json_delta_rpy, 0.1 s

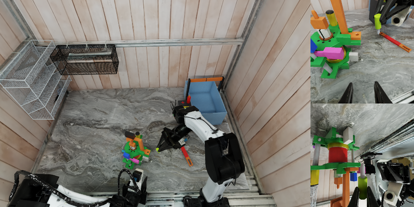R 221 -102 156, -33 72 -61, -93 -36 7, 13. L 103 -19 114, 86 -30 -42, -33 -94 0, 32. Camera -115 -96 903, 63 1 -78, -2 -100 -3

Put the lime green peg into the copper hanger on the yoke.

{"right": {"position": {"x": 0.2, "y": 5.1, "z": 1.6}, "rotation": {"roll": 1.2, "pitch": 0.3, "yaw": 0.1}, "grip": 0.00}, "left": {"grip": 0.35}}
